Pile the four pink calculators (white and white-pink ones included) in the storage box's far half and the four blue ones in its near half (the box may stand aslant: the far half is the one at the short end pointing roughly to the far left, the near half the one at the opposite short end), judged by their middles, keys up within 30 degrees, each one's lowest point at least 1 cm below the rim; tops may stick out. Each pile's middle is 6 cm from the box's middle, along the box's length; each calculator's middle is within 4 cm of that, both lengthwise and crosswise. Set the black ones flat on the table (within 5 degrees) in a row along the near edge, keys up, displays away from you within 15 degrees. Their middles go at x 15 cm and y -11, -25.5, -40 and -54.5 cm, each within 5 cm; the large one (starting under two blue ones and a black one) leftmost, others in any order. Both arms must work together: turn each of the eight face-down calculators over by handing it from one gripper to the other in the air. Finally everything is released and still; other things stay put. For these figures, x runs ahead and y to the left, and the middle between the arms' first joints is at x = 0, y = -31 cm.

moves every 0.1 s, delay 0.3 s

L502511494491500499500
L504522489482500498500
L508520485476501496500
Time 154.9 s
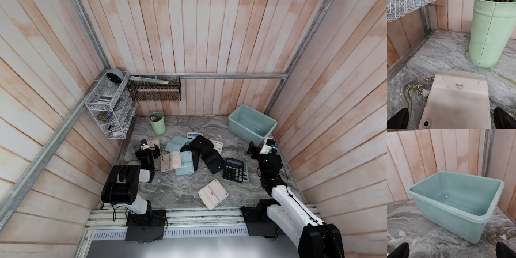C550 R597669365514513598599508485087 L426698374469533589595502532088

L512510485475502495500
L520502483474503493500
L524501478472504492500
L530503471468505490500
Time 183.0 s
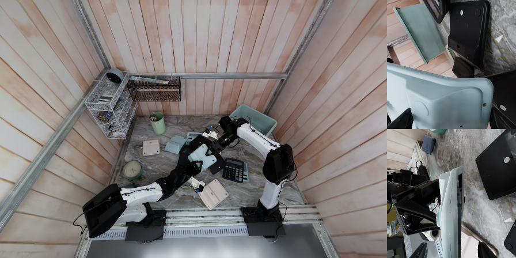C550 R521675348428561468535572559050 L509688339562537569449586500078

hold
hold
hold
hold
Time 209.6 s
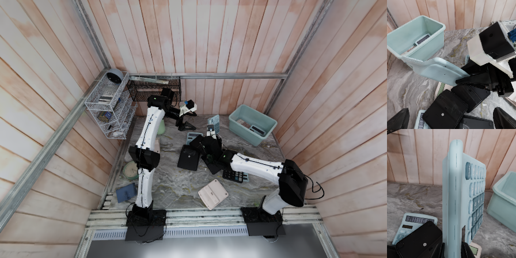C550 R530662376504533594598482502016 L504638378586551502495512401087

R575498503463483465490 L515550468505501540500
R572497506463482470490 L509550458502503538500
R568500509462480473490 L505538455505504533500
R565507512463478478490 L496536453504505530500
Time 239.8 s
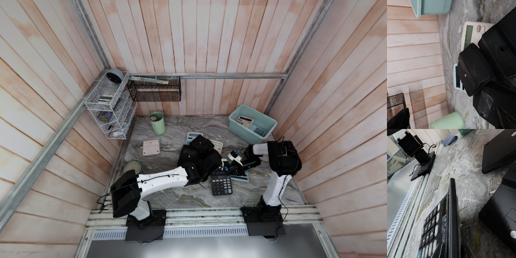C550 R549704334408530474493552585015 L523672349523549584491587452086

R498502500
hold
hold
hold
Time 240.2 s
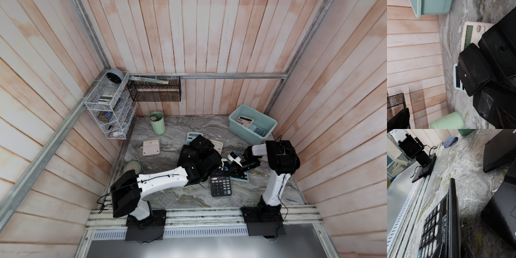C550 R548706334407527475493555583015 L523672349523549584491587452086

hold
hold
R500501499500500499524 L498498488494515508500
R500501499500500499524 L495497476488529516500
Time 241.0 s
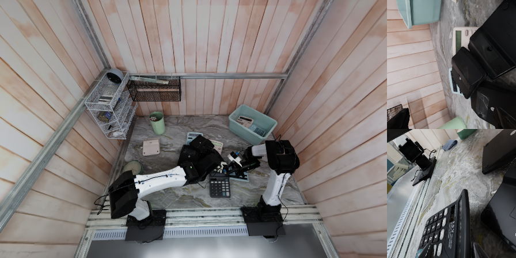C550 R548706334406525476494557582037 L522673346530557577476582448086

R501468510498498497500 L483464495499518501500
R502459511499496495500 L488481497499511502500
R506460509502491487500 L494492495499507502500
R510466505504487479500 L497492495499505501500
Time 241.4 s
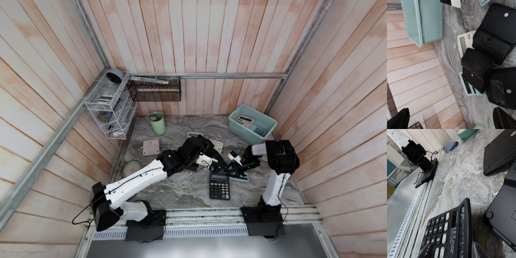C550 R547703334406524475494560580037 L514654346548560564461580454086

R514480501507482468505 L499490496500503499500
R517491499509480460505 L499489497
R520497499513480453500 L498491498
R523500500516482450500 L498490498
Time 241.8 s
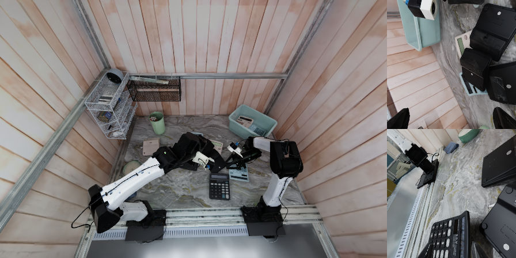C550 R548692340411534471494557582038 L512653345550563560456578455086

R526498500521487448500 L498491499
R529496502525491448500 L499492499
R530494503531497450500 L499495499
R530491508537502453500 L499497499
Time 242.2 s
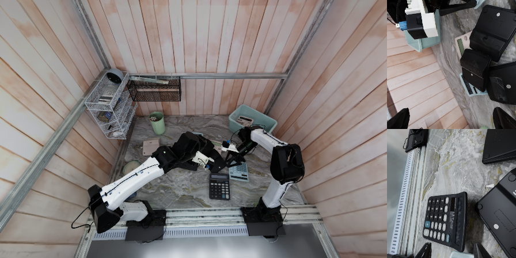C550 R549689340437568461496547588041 L512653345551563559456577455086

R529490510543508458500
R529492510547512462500
R529494510551517470500
R527494512556520478500
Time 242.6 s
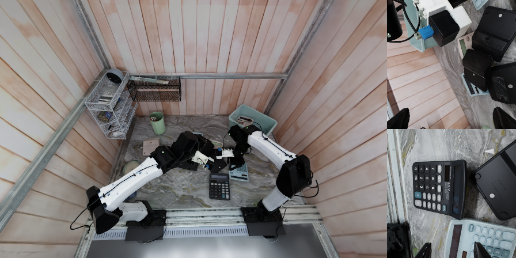C550 R552687335477595478502523597041 L512651345552562559456578456086

R524498510556519489500
R520499508554516497500
R514501507544511501500
R507501507535506503500
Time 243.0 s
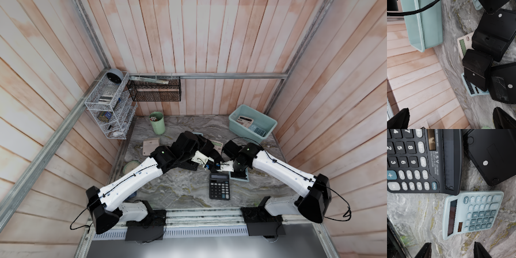C550 R559689328505598517508483598041 L512651345552562559456578456086

R501496512525505504500
R499492514519504505500
R497487518516505505500
R495486517514504505500
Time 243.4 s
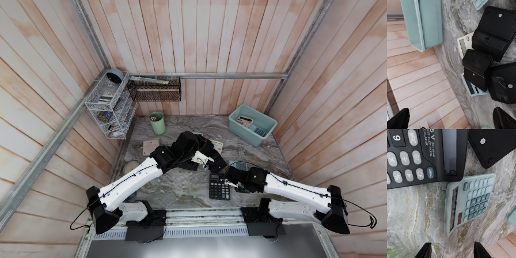C550 R565695321511589545507454589041 L512651345552562559456578456086

R496487516513503504500
R496487516512503504500
R496488515511502504500
R496488515511502504500
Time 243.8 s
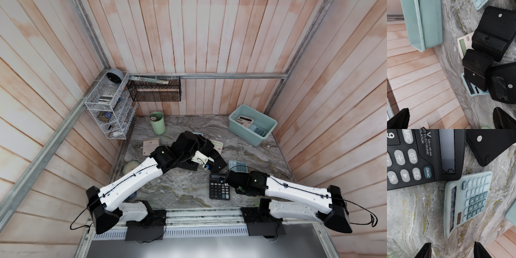C550 R565695321511586549509450586041 L512651345552562559456578456086

R497489514510502503500
R499491511508502502500
R500494507505502500500
R501497504503501500500
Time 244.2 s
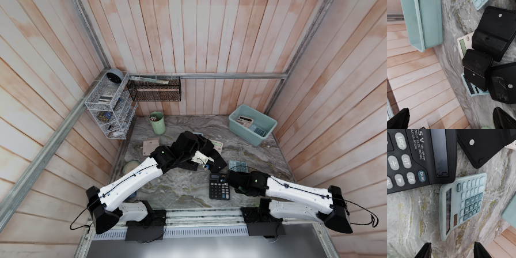C550 R564694323509584553511446584041 L512651345552562559456578456086

R501498502
hold
hold
hold
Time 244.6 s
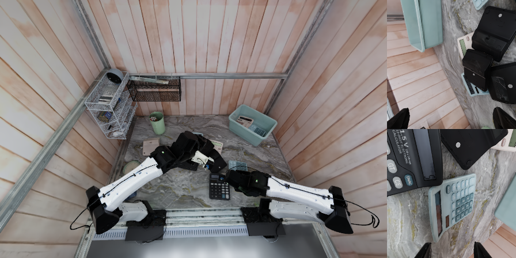C550 R564692325509581558512441580041 L512651345552562559456578456086

hold
R496505506508503503500
R492510514516506506500
R491524514521505506500
R489532512523503505500
R489536510519499502500
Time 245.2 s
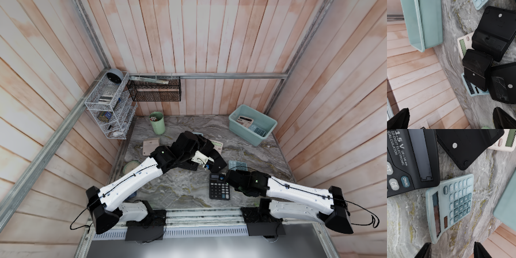C550 R564693326509579561514439578041 L512651345552562559456578456086

R489534509514496500500
R490523514510496502500
R490516517507496502500
R495511519505498502500
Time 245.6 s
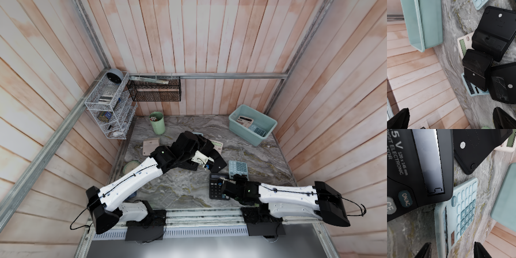C550 R564706327510568573511427567041 L512651345552562559456578456086

R501509519503501500500
R503507513
R503506508500501498500
R501505503500499499468
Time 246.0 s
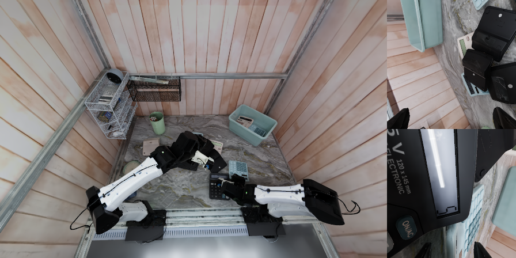C550 R564712331509564576511423563041 L512651345552562559456578456086

R500504501499499499468
R501503500499499498482
R502502499498499498495
R505498497497499496493
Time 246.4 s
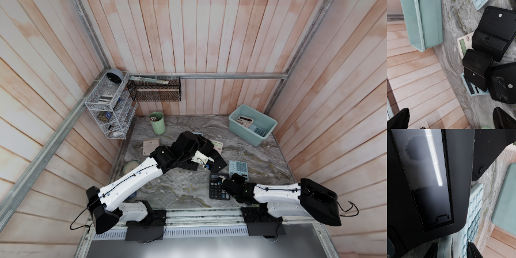C550 R566713334511563577512422562021 L512651345552562559456578456086

R508494496496499494493
R507484496497499494486
R504474498497500496490
R496469502500500500490
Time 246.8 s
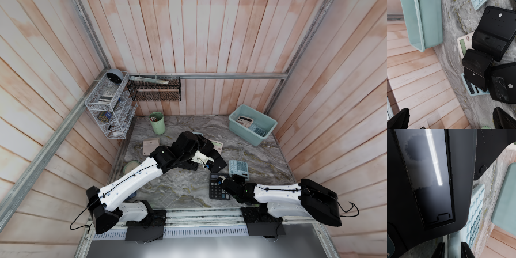C550 R566713333512563577510422562015 L512651345552562559456578456086

R492469504501500503490
R494480503
R496487502500500501490
R496492502
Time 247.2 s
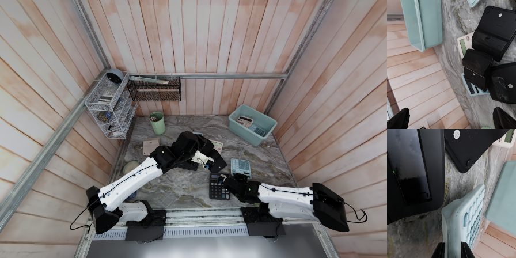C550 R567706333513563576509423563015 L512651345552562559456578456086

R496493502
R494492502
R494492502
R494492503501500503490
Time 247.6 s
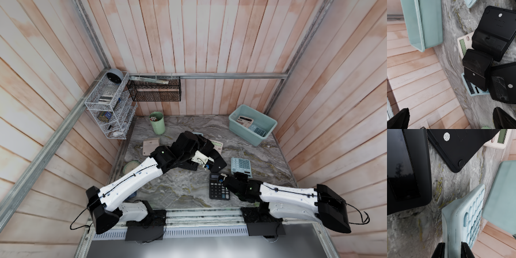C550 R567704333513564576509423563015 L512651345552562559456578456086

R495494503501500503490
R496496501
R498499501
R498499501
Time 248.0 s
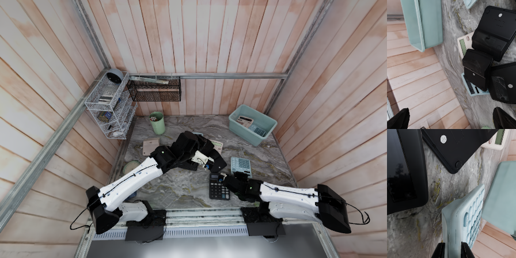C550 R566703333512563576509423563015 L512651345552562559456578456086

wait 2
R500492504497498496490
R501483508495496491490
R504468518492497490490
R507461523490497489490
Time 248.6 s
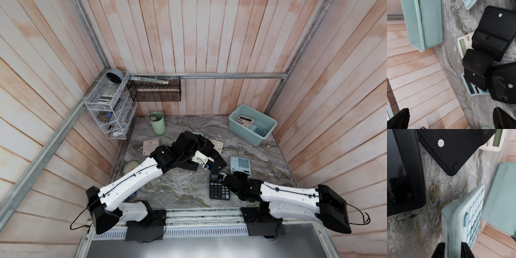C550 R566702334511564576510423563015 L512651345552562559456578456086

R511456529487499491490
R512456531485499492490
R514459534482499495490
R514462535481499499490
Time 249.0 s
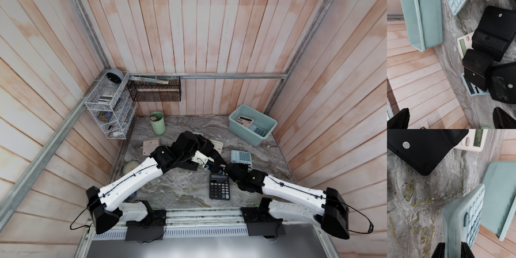C550 R566689342515566574510425565015 L512651345552562559456578456086

R515467539480500503490
R514471541481500506490
R515479547482501509490
R517484550484502511490
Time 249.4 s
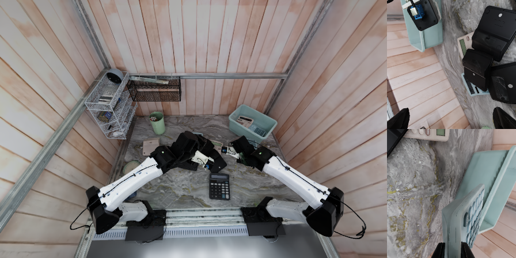C550 R571670357520573565515432572015 L512651345552562559456578456086

R521492554486504511490
R524498556488506511490
R530505556491508509490
R535510556493511506490
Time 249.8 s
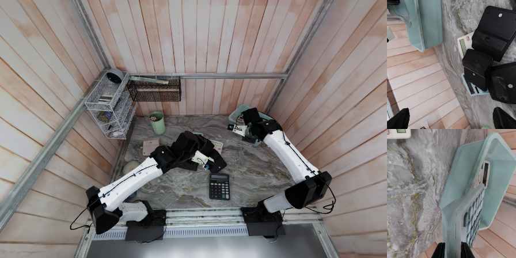C550 R580658377518582555528442577015 L512651345552562559456578456086

R539512551496512502490
R540513548498512500490
R532512536499510499490
R526509527500509498490
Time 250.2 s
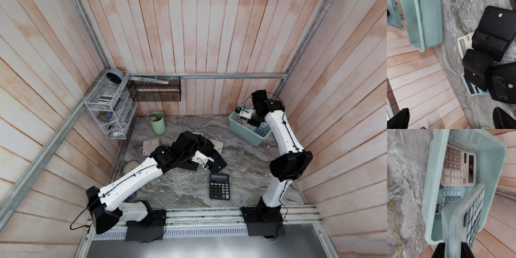C550 R592656399519585550542447574015 L512651345552562559456578456086

R514509514499506499490
R508509506499503499490
R502510501497502500490
R501511501
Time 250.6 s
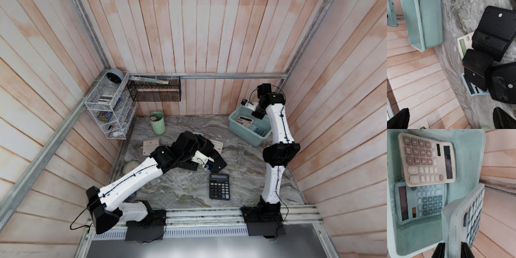C550 R603656412525583550549444567015 L512651345552562559456578456086

R500509502
R500510502
R500512503
R500511503
